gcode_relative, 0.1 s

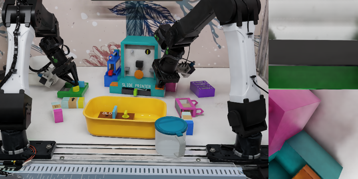R 385 -97 49, 43 22 -88, -81 -34 -48, 0. L 407 226 46, -3 -53 -84, 100 -7 1, 8. Camera -704 -27 467, 93 2 -37, 3 -100 0

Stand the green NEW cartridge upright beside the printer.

T2 G91 G1 X0.1 Y0.4 Z-0.3 A0.0 B0.0 C0.0 S0.0
